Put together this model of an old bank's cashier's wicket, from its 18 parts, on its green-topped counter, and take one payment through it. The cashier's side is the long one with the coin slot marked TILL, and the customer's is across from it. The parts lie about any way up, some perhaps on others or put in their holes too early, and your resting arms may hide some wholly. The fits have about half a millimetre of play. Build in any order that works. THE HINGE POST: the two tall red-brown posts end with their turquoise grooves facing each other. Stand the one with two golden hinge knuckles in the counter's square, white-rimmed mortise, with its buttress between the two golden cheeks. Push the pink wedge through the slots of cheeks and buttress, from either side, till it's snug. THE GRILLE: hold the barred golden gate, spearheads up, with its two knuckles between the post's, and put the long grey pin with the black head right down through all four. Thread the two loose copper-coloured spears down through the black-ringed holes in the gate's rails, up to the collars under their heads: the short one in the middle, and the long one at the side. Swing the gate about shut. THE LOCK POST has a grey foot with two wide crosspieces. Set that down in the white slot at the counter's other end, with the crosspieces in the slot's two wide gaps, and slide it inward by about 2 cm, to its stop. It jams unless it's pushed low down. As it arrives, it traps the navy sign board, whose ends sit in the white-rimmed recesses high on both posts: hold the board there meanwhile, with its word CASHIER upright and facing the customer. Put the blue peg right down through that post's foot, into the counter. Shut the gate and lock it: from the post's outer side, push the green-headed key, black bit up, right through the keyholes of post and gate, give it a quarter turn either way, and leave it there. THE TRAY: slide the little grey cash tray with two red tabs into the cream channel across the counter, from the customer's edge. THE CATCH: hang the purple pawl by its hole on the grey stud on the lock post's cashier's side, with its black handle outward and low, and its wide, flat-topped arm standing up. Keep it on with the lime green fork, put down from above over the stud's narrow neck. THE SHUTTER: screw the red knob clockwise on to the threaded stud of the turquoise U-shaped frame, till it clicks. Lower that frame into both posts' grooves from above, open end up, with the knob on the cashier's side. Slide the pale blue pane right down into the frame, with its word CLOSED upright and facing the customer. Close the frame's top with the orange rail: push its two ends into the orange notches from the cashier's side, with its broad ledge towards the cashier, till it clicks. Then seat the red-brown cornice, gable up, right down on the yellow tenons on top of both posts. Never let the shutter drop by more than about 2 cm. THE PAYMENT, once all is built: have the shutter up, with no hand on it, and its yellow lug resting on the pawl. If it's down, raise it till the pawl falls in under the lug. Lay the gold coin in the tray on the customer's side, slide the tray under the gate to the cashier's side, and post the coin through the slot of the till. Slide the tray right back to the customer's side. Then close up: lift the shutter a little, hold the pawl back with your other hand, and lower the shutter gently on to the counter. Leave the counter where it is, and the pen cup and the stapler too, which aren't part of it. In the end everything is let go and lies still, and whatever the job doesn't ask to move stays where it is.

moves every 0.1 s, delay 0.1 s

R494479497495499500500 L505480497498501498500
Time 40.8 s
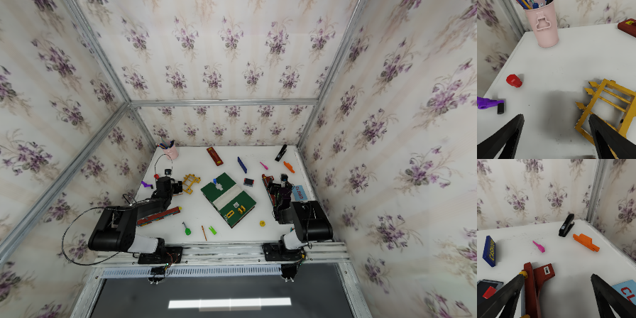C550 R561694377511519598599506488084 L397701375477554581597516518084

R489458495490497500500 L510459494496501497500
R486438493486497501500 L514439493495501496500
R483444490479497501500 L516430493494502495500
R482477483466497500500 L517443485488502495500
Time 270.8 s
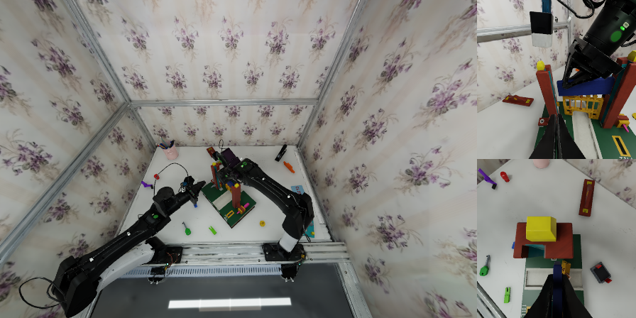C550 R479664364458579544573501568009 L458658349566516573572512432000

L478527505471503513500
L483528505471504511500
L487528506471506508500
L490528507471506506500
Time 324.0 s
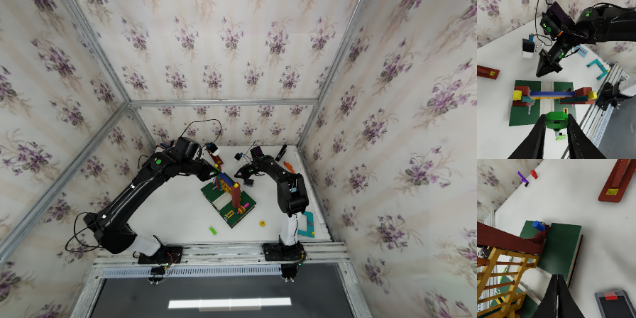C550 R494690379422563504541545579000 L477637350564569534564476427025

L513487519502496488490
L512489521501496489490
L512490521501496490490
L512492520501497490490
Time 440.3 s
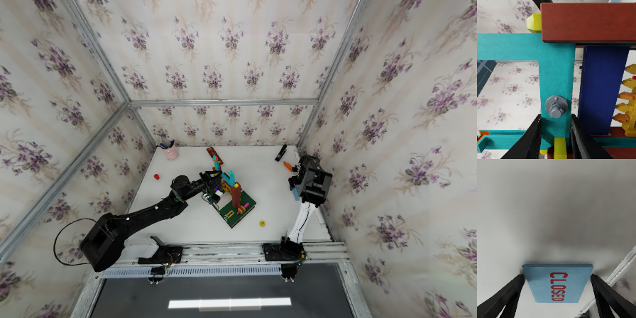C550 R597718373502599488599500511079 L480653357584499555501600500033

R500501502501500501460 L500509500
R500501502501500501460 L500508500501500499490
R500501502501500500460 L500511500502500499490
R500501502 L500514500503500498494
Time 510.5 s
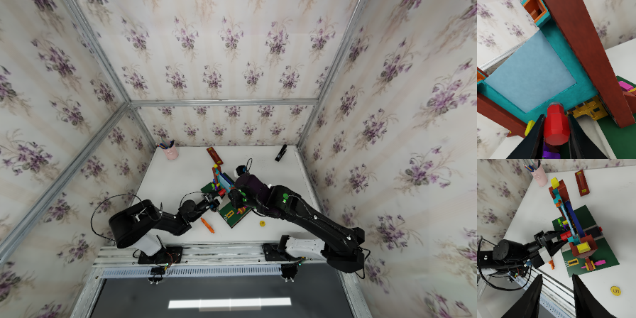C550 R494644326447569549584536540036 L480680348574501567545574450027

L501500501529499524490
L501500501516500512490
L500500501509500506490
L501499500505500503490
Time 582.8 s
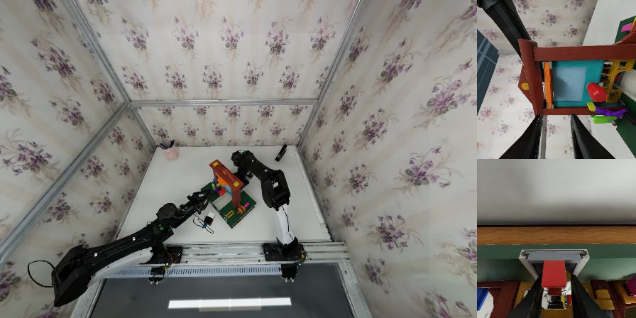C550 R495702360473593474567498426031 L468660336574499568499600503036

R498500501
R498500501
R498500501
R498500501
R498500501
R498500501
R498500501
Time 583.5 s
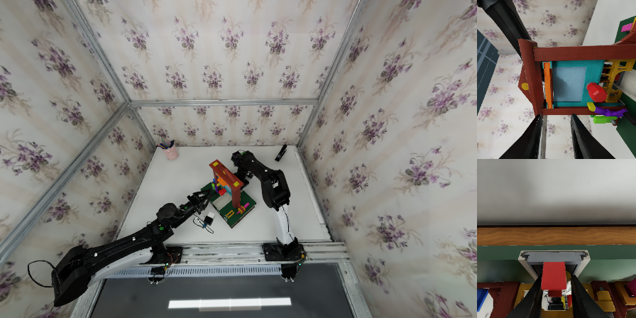C550 R495703360473593474567498426031 L468660336574499568499600503036

R498500501
R499500501
R499500501
hold
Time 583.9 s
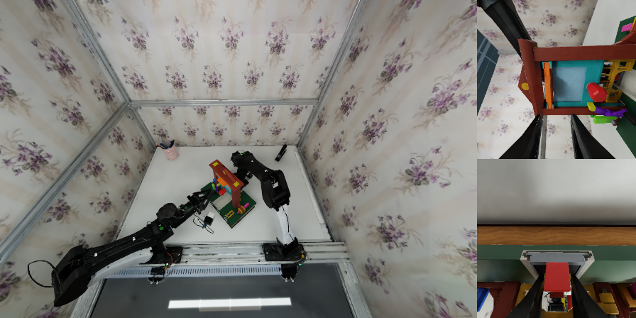C550 R494703360473593475567500426031 L468660336574499568499600503036

R502499501
R502499501
R502499501500500500514 L499505503492499496506
R502499501500500500508 L497509505485498492506
R502499501500500500507 L497514506479496489500
L497517507476496488500
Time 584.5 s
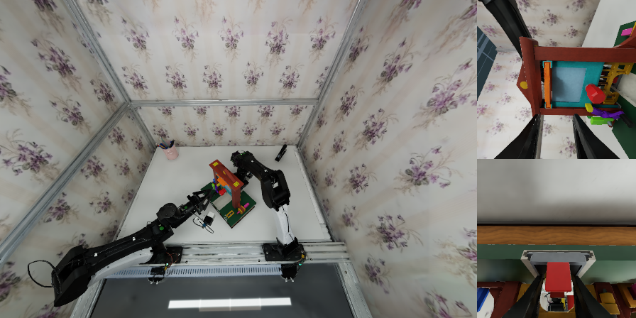C550 R494703360472593475567500426035 L468661337573500568504600497041

R505491503500499500500 L497519508475495487500
R508482506501499501500 L497519508474494487500
R510477508503493507500 L497519507474494487500
R512477509506488513500 L497519506474494487500
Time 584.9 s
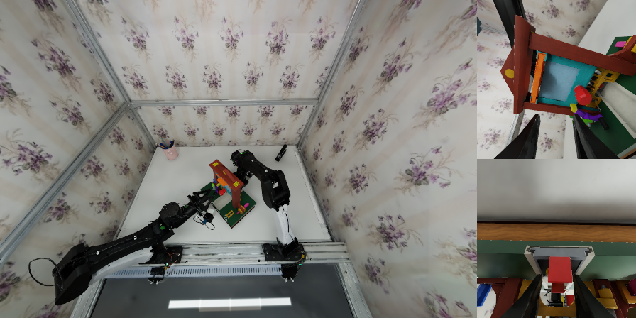C550 R494701361472593475568501427037 L468666338571507570516595474041

R515479509507485517500 L497519506474494487500
R515478510509482520500 L498519505474494487500
R514480510510480522500 L498519505474493487500
R514485510511479522500 L498518505474492487500
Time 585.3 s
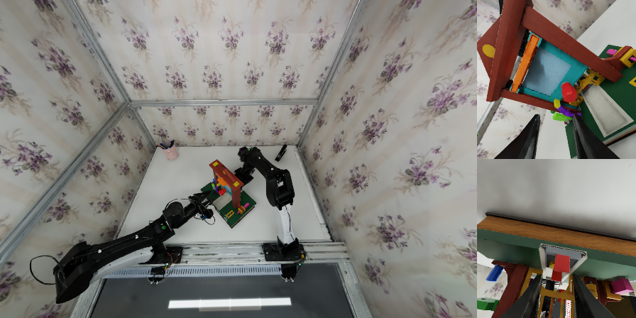C550 R499697366462590477575516436037 L467672338569516570528584453041

R513489510511479523500 L499517505474492487500
R512492510511478523500 L499516504475492487500
R510495509511478524463 L499516503475492487500
R509500508510478523463 L499516502475492487500
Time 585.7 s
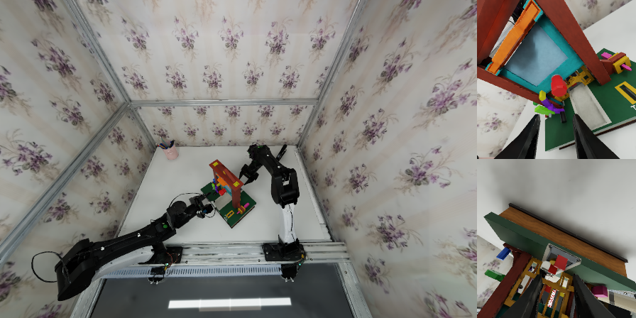C550 R506694371447582479580540455016 L467680339567527569542563435041

R506506508509478523484 L500516501475492487500
R505508507509478524500 L500517501475492487500
R502508505509479524500 L500517500475491488500
R500507502509479525500 L500516499475491488500
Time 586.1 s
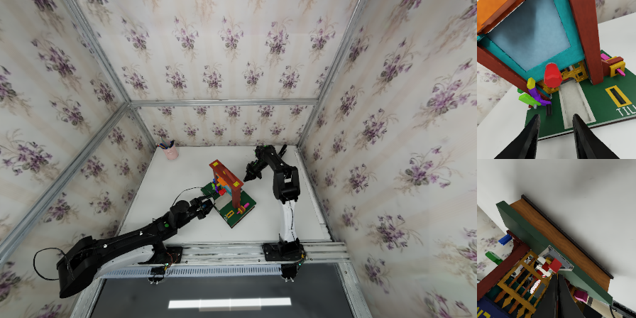C550 R509697374437574474578557473000 L466685338564535568552544427041

R497506500509480525500 L501515497475492488500
R495505497509480525500 L502516496475492488500
R490504491507485520500 L503516495476492488500
R486503488504490515500 L502514495478493489500
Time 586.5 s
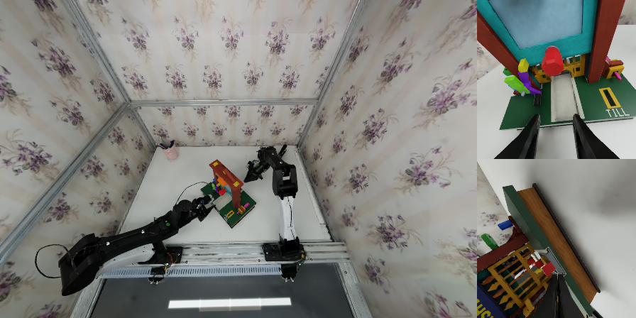C550 R509700374430563467568573493000 L466690337563544564563520425041

R486501488502494511500 L503509496482494491500
R489500492501497508500 L505506499488497494500
R491497496501498506500 L507505503492498496500
R493496498501499505500 L508504505495499498500
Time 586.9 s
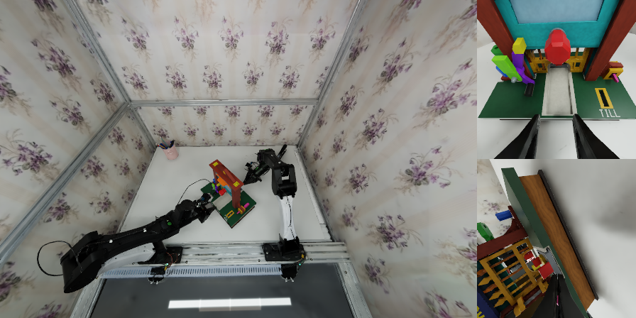C550 R507702372427558464563578499000 L467695336562550560568502427041

R494495499500500505500 L509500507498500497500
R494495499500500505500 L511496509500500496500
R494495499500500504500 L511494510501500496500
R495497498500500503500 L510493509502500496500
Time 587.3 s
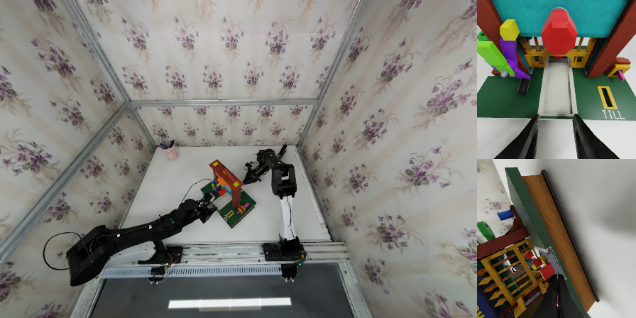C550 R507702372426557464561579499000 L468698336562553558569500427041

R497498498 L508491507502500497500
R498498499 L506490506502500497500
R500498501 L505491505502500497500
L504492504502500498500
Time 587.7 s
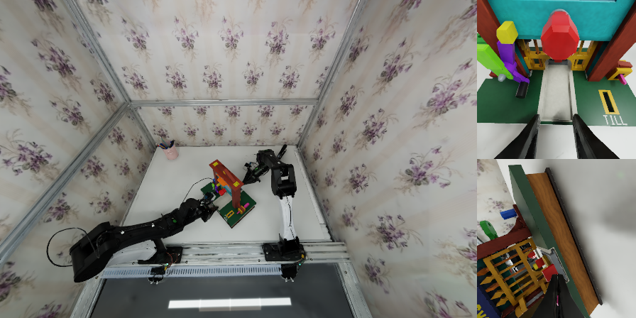C550 R506702371425555464560580499000 L469698338562552559569499428041

L504493504
L503495503
L502496502
hold
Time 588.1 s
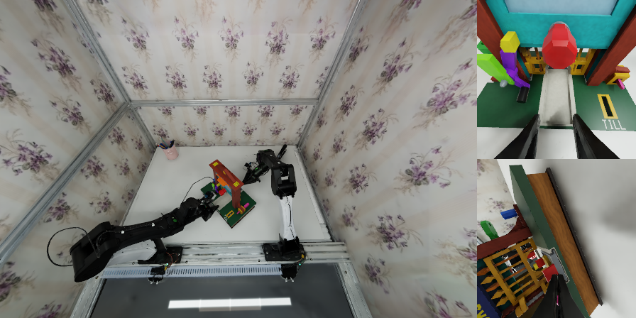C550 R506702371425555464559580499000 L470696338563550559569499428041

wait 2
R497499497499500500500
R493498493498501499500
R489499490
R486498487
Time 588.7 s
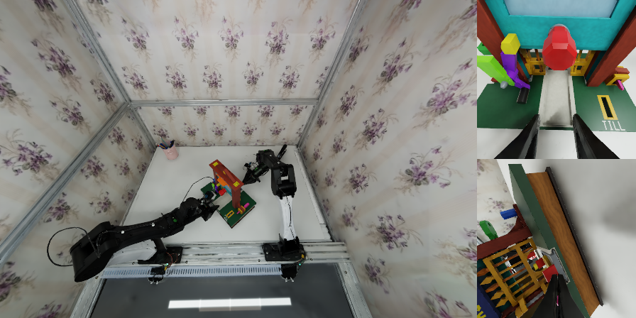C550 R505702370425555463560580499000 L470696338563550559569499428041

R486498488
R487498490
R487499491
R487500491
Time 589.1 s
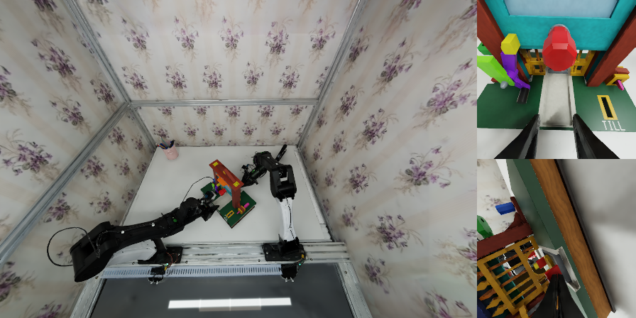C550 R501701366426556463560580498000 L470696338563550559569499428041

R486500490
R486500490
R486499490
R486499491
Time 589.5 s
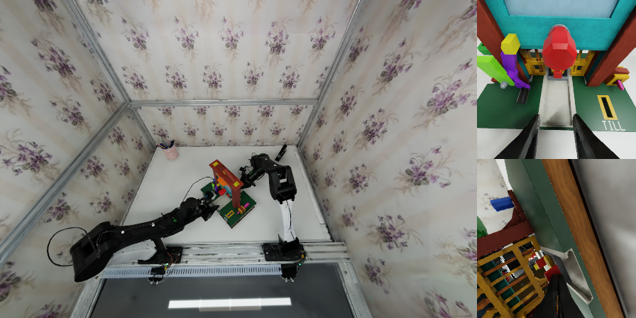C550 R497702362426556463561579498000 L470696338563550559569499428041

R486499491
R486499491
R487500491
R487500491
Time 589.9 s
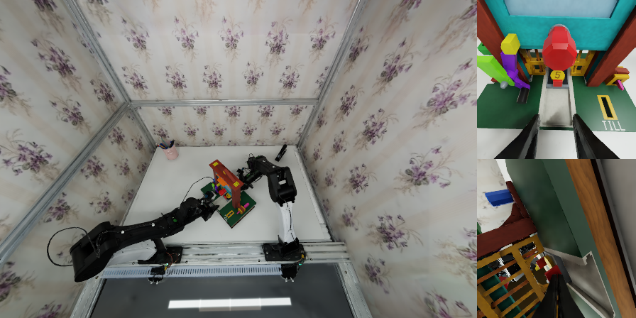C550 R493701359426556463561579498000 L470696338563550559569499428041

R490500494
R491499495
R492499496
R492500495
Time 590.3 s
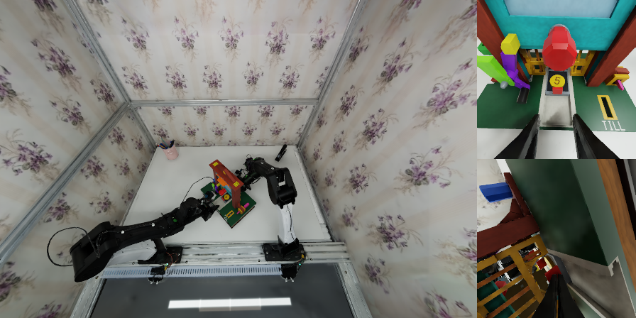C550 R491701357426556463561579498000 L470696338563550559569499428041

R493499496
R493500495
R493500495
R494500495
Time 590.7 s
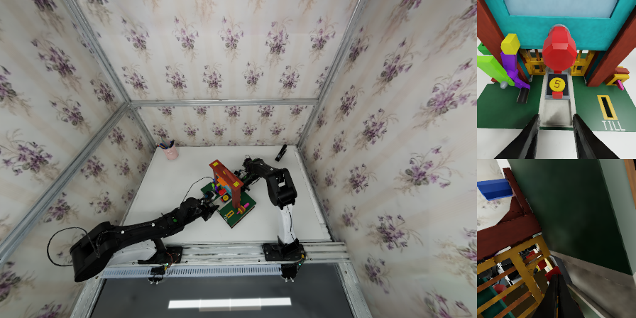C550 R489702355426556463561579498000 L470696338563550559569499428041

R495499497
R497499499
R498499499
R498499499
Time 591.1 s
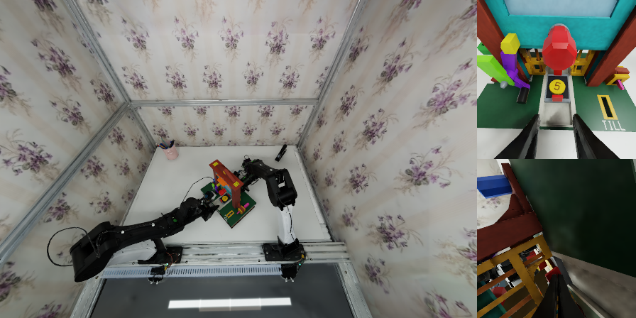C550 R488702355426556463561579498000 L470696338563550559569499428041

R498499498
R499499499
hold
hold
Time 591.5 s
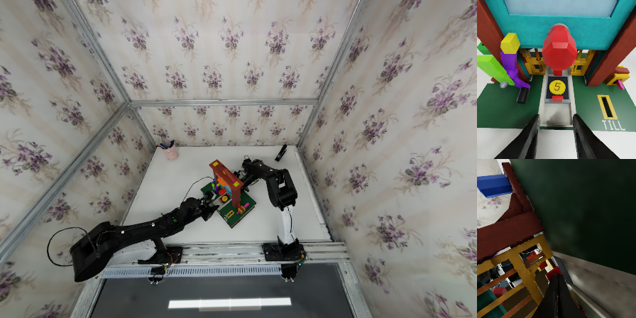C550 R487701354425556464561579497000 L470696338563550559569499428041

hold
hold
R508500507 L504503504502501498490
R516500514501500501500 L509505508504501496490
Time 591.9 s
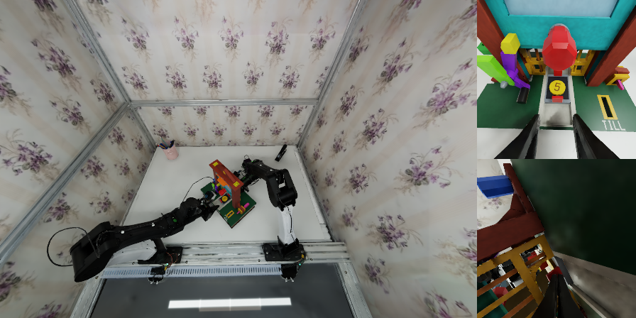C550 R487701354425555464560580497000 L470696339563550560569499428037

R519500517497505495500 L513508511506502495494
R520502518492510490500 L514509510507502494500
R518506514488513484500 L512505508508502493500
R517507511486514480500 L511503507508502493500
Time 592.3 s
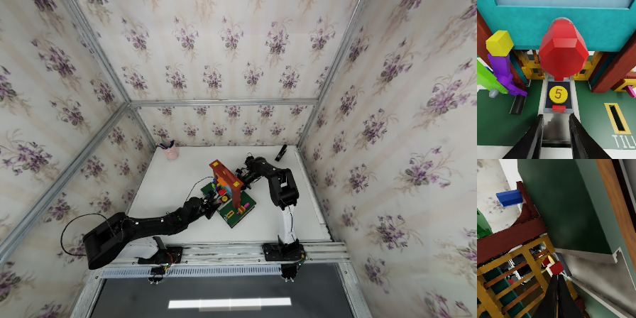C550 R491699358424556467562578493000 L473699342564547561569499428032

R515505511487515479500 L509500505508502494500
R515503510487515478500 L508500504507502494500
R514501509487516477500 L504500500505502496500
R514499509488516477500 L502502498503502498500
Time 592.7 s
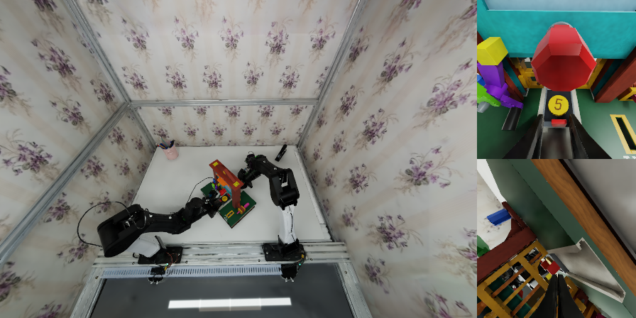C550 R493699361430564469571566475000 L477699345567539563569500427032

R512498507488517477500 L499503496502502499484
R511497505488516477500 L498506495501502500484
R510496503488516477536 L498508495500502501491
R509495503488516477536 L496509496
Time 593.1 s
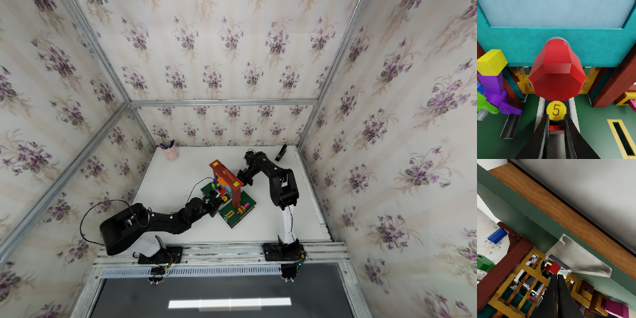C550 R495697363438573472576548457006 L478698345569535563567500426018

R509497501488517477523 L496509497
R509500500487517476500 L496509497
R509503498486517476500 L493509494
R508505498486517475500 L490509491498500503500
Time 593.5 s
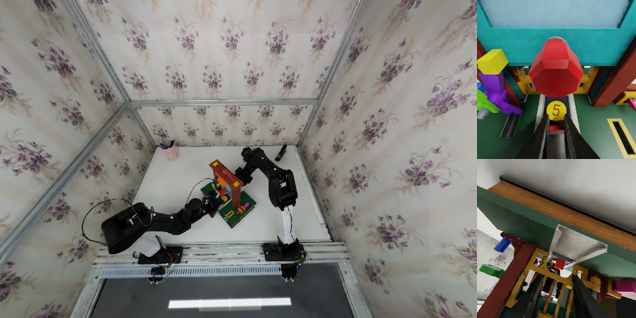C550 R495692363447580473576531443035 L477698345570534563567501426018

R508510497485517475500 L487509489497500503500
R508515496484516476500 L487509488497500503500
R509517496486513479500 L489509490497500503500
R511516498490509484500 L491509492497500504500
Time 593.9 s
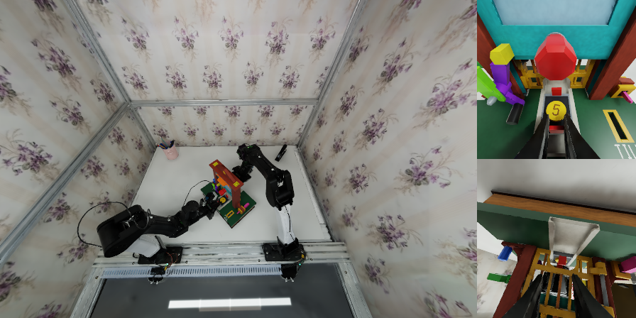C550 R493690363456585472570513430035 L475698342570533563567501426018

R511515499493505488500 L491509492497500504500
R510514500495503491500 L491509492496499504500
R509513502496501492500 L491509492496499504500
R508513502497500493500 L491509492497500503500
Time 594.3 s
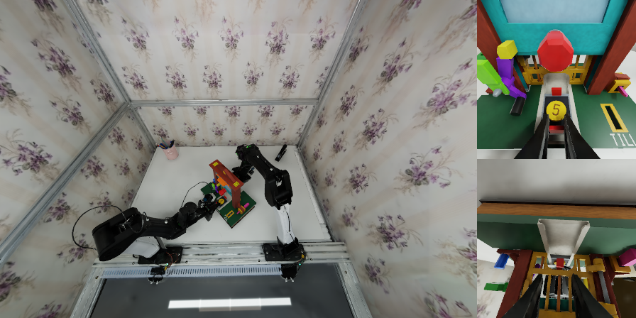C550 R494691362460587470567505426035 L473698341570533563567501426018

R507512502498500494500 L493509493497500503500
R506508500498500496500 L495509495497500503500
R503503500 L497509497497500503500
L497509497497500503500
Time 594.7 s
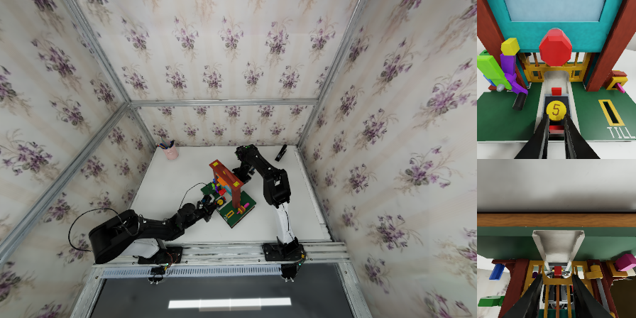C550 R496694362465588468567500425035 L472698340570533563567501426018

L497509497497500503500
L497509497497500503500
L497508497497500503500
L497508497497500503500
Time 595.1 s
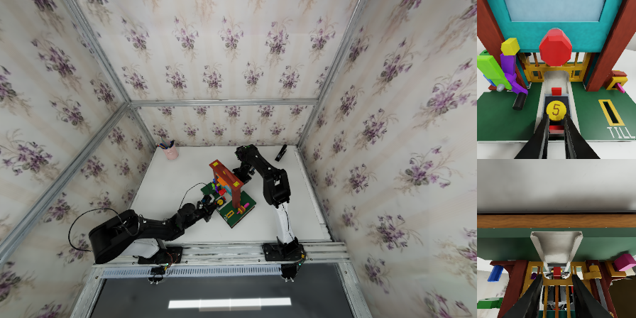C550 R496694362465588468567499426035 L472698340570533563567501426018

L497508498497500503500
L497508498497500503500
L497508498497500503500
L497508498497499503500
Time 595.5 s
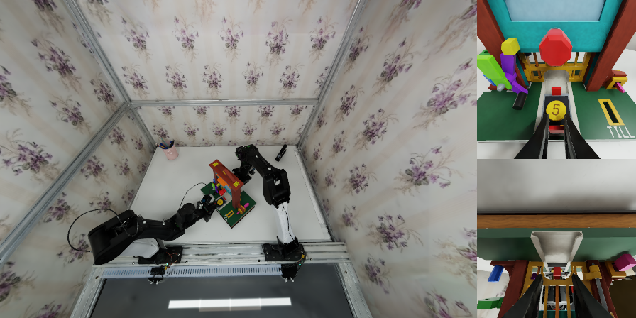C550 R496694362465588468567499426035 L471698339570533563567501426018

L497508498497499503500
L499504499498500501524
L500501500500500500524
L502496502501500498513
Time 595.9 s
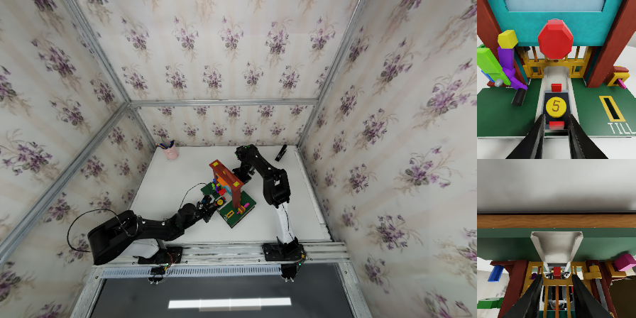C550 R496694362465588468567499426035 L470700339569537562567501426034

L505487505503500496500
L507489506501500498500
L508492507499500500500
L510493508498499501500
L510496508496499503500
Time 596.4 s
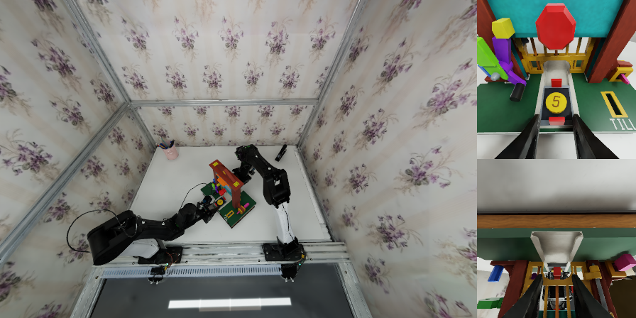C550 R496694362465588468567499426035 L471701339568540562567501426040

L508496506497499502500
L506496504
L505495502
L504495502
